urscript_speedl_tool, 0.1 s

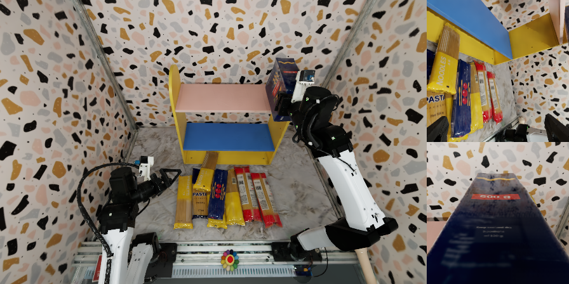R 270 361 527, 5 11 99, 100 1 -5, 66. L -145 594 331, 69 32 65, 50 -86 -10, 94. Camera 880, 1 76 65, 100 -1 0

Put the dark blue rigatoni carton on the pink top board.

speedl(in_tool([-0.002, 0.001, 0.004, 0.03, 0.02, 0.01]), a=5) # right
rq_move(173) # right
speedl(in_tool([0.000, 0.000, 0.000, 0.00, 0.00, 0.00]), a=5) # left
rq_move(0) # left
